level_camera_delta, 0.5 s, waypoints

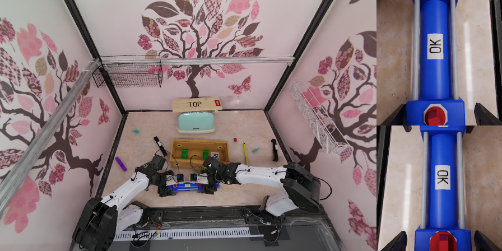R 58 834 272, -56 83 -2, -4 -1 100, 74. L -86 839 265, 55 84 0, 3 -2 -100, 73. Camera 888, -1 77 64, 100 1 0

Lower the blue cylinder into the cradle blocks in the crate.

R501506503500501498501 L502502505503500499501
